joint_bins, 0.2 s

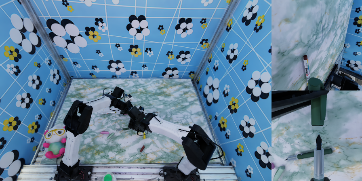R joints 49 92 60 -32 2 61, 255 -31 85, 31 30 -90, -18 -91 -36, 10. L joints -27 125 88 -25 55 -35, 359 -39 75, -18 -84 -52, -2 -52 85, 16. Camera -100 -45 895, 62 0 -78, 1 -100 0

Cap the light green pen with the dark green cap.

128 128 128 128 128 128 0 128 128 128 128 128 129 0
